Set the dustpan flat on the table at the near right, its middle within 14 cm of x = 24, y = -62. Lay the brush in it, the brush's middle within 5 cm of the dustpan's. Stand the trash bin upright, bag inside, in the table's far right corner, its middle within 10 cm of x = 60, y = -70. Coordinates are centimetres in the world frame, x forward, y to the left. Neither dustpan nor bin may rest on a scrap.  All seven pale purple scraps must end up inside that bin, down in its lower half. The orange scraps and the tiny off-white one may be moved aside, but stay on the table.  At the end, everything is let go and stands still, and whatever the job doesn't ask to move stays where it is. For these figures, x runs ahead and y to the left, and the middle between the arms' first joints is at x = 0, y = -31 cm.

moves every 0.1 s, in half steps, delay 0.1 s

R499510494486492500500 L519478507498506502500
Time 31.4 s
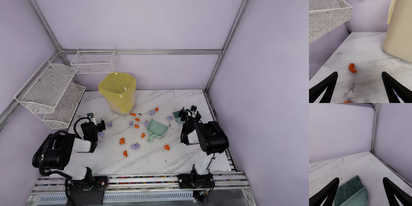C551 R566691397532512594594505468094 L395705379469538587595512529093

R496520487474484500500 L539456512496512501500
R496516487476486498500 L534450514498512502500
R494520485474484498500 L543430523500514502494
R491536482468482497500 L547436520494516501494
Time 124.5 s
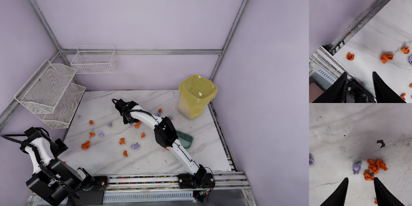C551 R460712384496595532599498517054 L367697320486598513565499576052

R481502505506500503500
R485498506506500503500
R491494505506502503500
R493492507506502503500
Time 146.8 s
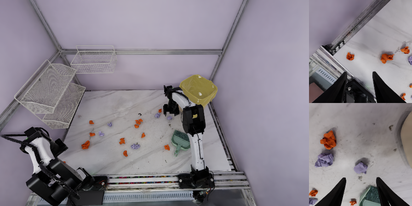C551 R531715397502600499600498500064 L367697320486598513565499576052

R497530506
R496528510
R497530508
R497528506
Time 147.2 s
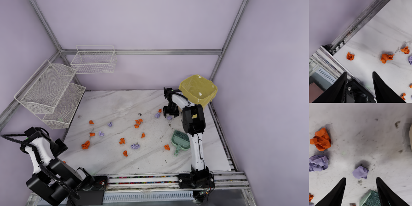C551 R531718397502600500600498500064 L367697320486598513565499576052

R497530506
R500530502
R500530502
R500532502
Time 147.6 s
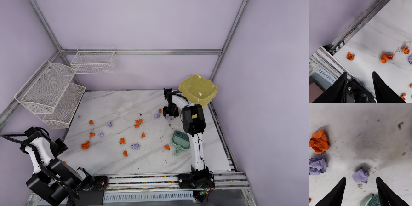C551 R531720398502600502600498500064 L367697320486598513565499576052

R500530502
R500526500498502500495
R500520500498502500495
R498516500498500500494
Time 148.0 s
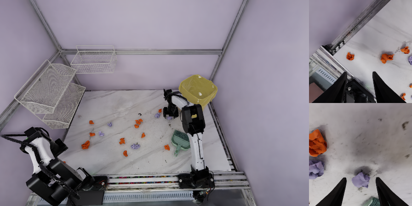C551 R531722398502600502600498500059 L367697320486598513565499576052

R498514500498502500494
R500514498498502500494
R500514498498502500494
R500510498498500500494
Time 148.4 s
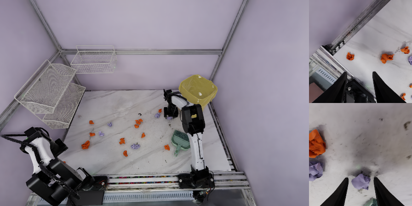C551 R531723398502600502600498500051 L367697320486598513565499576052

R500506500498500500494
R500502500498500500494
R500498500500500500494
R500494502500500500494
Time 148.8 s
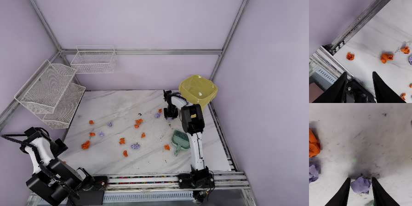C551 R531724397502600500600498500042 L367697320486598513565499576052

R500494502500500500494
R500494502500500500494
R500494502502500500494
R500494502500500500494
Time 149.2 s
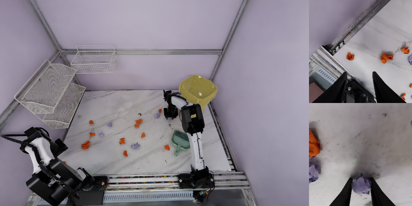C551 R531724398502600501600498500033 L367697320486598513565499576052

R500496500500500500494
R500496500500500500494
R500498500500500500494
R500498500500500500494
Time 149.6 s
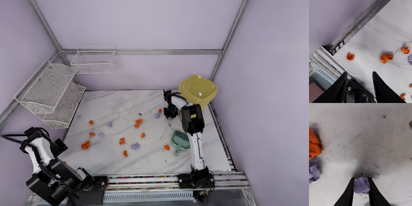C551 R531724398502600501600498500026 L367697320486598513565499576052

R500500500500500500495
R500500500500500500495
R500498500500500500507
hold
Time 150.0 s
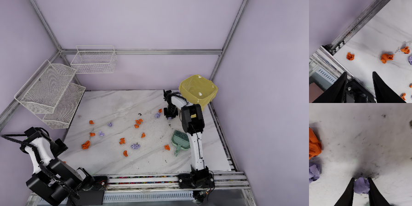C551 R531724398502600500600498500026 L367697320486598513565499576052

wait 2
R498468502506500499500
R496438501511498498500
R495392503519498495500
R495346505527498494500
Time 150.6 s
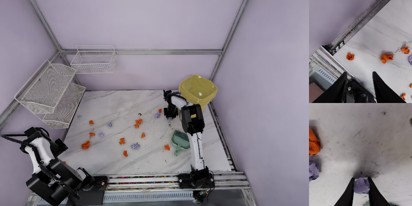C551 R531722397503600500600497501026 L367697320486598513565499576052

R494314509535496496500
R499356506529498497500
R506368499525498494500
R517376493522500491500
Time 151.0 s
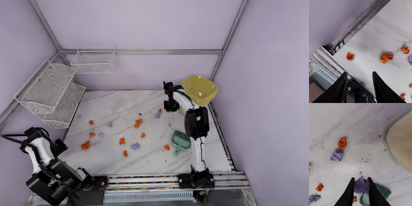C551 R530698399503599515600497502026 L367697320486598513565499576052

R523356494526500492500
R533332499533500493500
R542318501537500494500
R560328504537500494500
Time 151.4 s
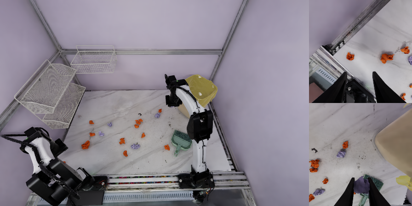C551 R532678399504596527600495501026 L367697320486598513565499576052

R574342506533502493500
R595364513532502493500
R604376521532502493500
R601414526525502494500
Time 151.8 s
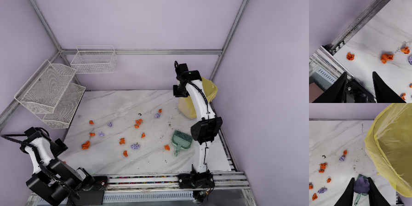C551 R545656402506591542600495496026 L367697320486598513565499576052

R592444533521500495500
R578472541515498496500
R549490538509494497500
R543512545507494497500
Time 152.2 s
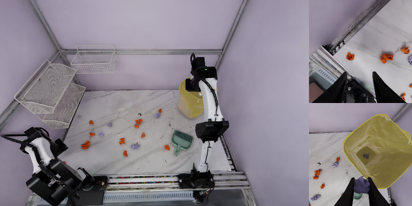C551 R561648406510586549599494491026 L367697320486598513565499576052

R545528548504496499500
R554536555
R546528556506498499500
R541540557504498499500
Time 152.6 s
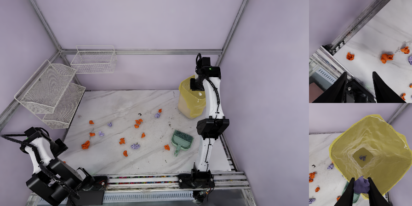C551 R569653410510588547599493490026 L367697320486598513565499576052

R533546558504498499500
R533552560504498499500
R526540553506498499500
R527554547500500498500
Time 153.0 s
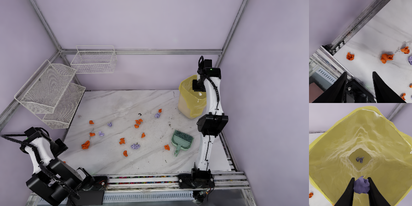C551 R574662415511589543599493490026 L367697320486598513565499576052

R523564544498500498500
R521578544494500497500
R518562537
R515568531497500495500
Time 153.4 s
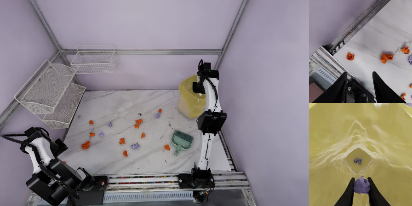C551 R577672419511592538599493489026 L367697320486598513565499576052

R515570523495500495500
R513580522493502495500
R514558525
R515570523495502495500
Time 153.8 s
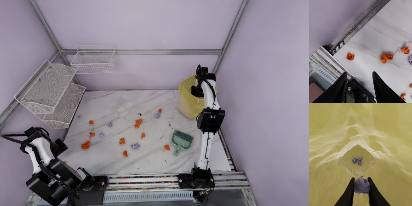C551 R577683419511594531599492489026 L367697320486598513565499576052

R514580516493502495500
R514592512489504494500
R513598508487504494500
R513588510491504492500
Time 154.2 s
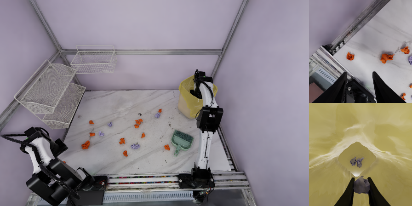C551 R578695419511597523599491489026 L367697320486598513565499576052

R511574508493504493500
R511560508497504493500
R510540512501504494500
R509538509499504494500
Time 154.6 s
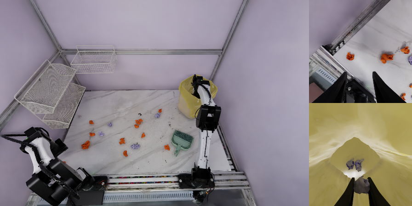C551 R579704418513598518599489489026 L367697320486598513565499576052

R509536509499502494500
R507538507
R507536505499502496500
R505534505
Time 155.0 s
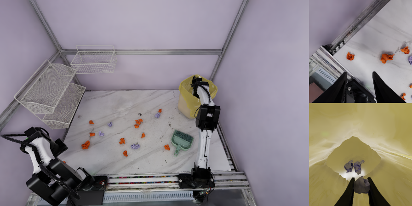C551 R579708418514598517599488488026 L367697320486598513565499576052

R505534505499502496500
R506538503497502495500
R506534503
R506528503
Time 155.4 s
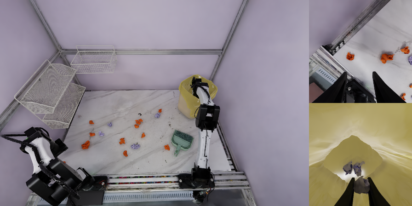C551 R580710418514598515599488489026 L367697320486598513565499576052

R505520505
R505516505
R503516505
R504516503
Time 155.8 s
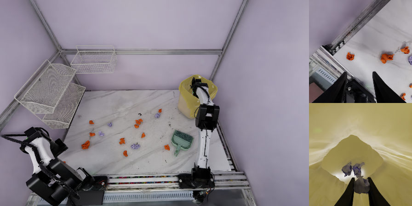C551 R580711419515598515598487488026 L367697320486598513565499576052

R502512502
R500506502
hold
hold
